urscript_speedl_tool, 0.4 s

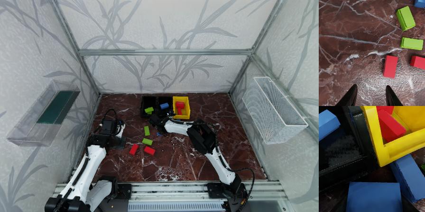R 73 868 545, 33 69 65, 89 0 -45, 63. L -220 747 347, 9 91 41, 98 0 -20, 41. Camera 884, 0 77 64, 100 0 0

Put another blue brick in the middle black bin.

speedl(in_tool([0.150, -0.004, -0.148, 0.07, -0.10, -0.34]), a=5) # right
rq_move(194) # right
speedl(in_tool([0.000, 0.000, 0.000, 0.00, 0.00, 0.00]), a=5) # left
rq_move(141) # left
